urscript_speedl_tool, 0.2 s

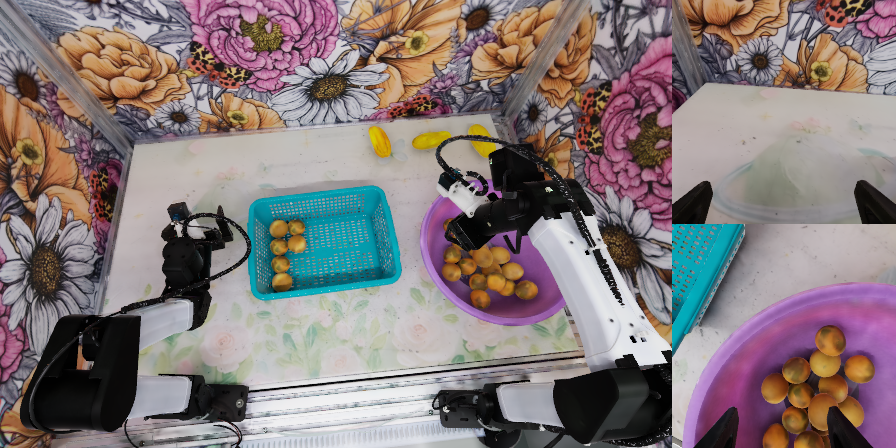R 246 640 287, -20 95 26, 79 0 62, 59. L -329 706 354, -20 23 95, 98 -1 21, 93. Camera 822, -1 91 42, 100 1 0

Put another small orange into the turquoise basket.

speedl(in_tool([-0.206, 0.148, 0.018, -0.02, -0.09, 0.12]), a=5) # right
rq_move(91) # right
speedl(in_tool([0.000, 0.000, 0.000, 0.00, 0.00, 0.00]), a=5) # left
rq_move(0) # left
